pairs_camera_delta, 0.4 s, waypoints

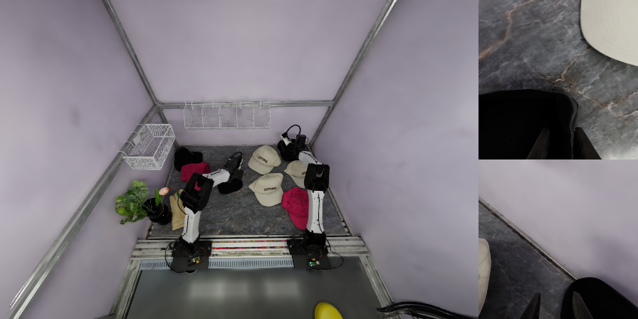R 324 -128 1090, -49 -35 80, 77 -61 20, 32. L -5 95 1001, 24 6 97, 93 27 -25, 21. Camera 872, 0 -63 -77

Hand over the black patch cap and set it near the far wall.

R: position x=+0 y=+0 z=+0 rotation rx=+0.0 ry=-0.3 rz=+0.8 grip=+1 | L: position x=-10 y=-5 z=-22 rotation rx=-8.5 ry=+4.0 rz=-3.7 grip=-21
